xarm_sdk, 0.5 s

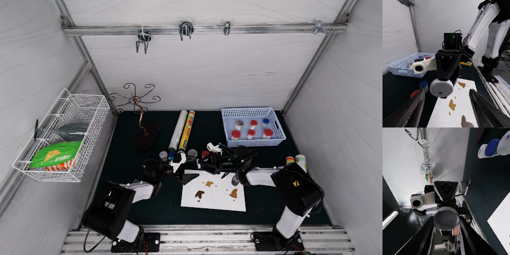R 278 22 179, -4 100 0, 0 0 -100, 43. L 267 50 181, 17 -99 -1, -99 -17 1, 82. Camera -83 62 905, 62 0 -78, -1 -100 -1
right.set_servo_cartesian([278.2, 22.1, 179.4, -90.0, 0.1, 2.1])
right.set_gripper_position(392)
left.set_servo_cartesian([266.6, 49.9, 181.2, 132.4, -89.2, -32.6])
left.set_gripper_position(740)

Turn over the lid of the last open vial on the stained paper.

right.set_servo_cartesian([278.4, 22.2, 179.1, -90.0, 0.2, 2.1])
right.set_gripper_position(297)
left.set_servo_cartesian([276.4, 42.5, 183.1, 138.3, -89.5, -35.9])
left.set_gripper_position(742)
